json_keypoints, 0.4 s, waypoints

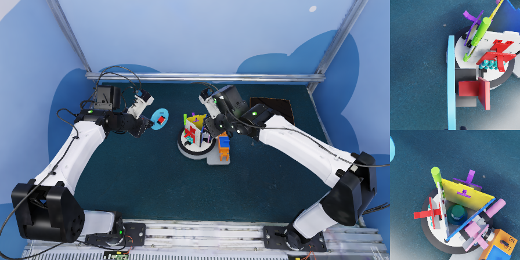R 334 -10 232, 53 42 -74, 61 -79 -1, 30. L 337 203 215, 48 -52 -71, -64 -76 13, 4. Camera -123 27 847, 57 2 -82, 2 -100 0
{"right": {"points": [270.6, -59.8, 320.8, 318.5, 9.8, 232.0, 348.8, -29.7, 231.3]}, "left": {"points": [280.0, 265.6, 299.5, 329.5, 193.9, 216.2, 344.7, 211.8, 213.2]}}

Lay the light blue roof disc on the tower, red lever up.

{"right": {"points": [270.2, -61.6, 321.9, 317.1, 4.2, 229.8, 346.5, -36.2, 229.5]}, "left": {"points": [290.6, 235.0, 280.3, 314.8, 127.2, 232.3, 322.7, 137.6, 217.1]}}
